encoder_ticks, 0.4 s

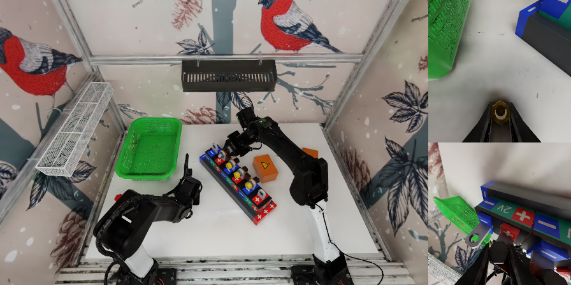R joints 28 134 130 -60 -26 79, 458 7 142, 15 56 -81, -68 -53 -50, 26. L joints -30 94 31 15 -21 -19, 338 177 14, 71 1 -71, -4 -100 -5, 23. Camera -111 72 887, 64 -1 -77, -2 -100 0
2362,3570,3529,1366,1751,2943,26,1707,3119,2399,2224,1809,1837,23

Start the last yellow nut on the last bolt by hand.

2364,3571,3527,1368,1747,2942,0,1691,3133,2397,2306,1778,1817,0
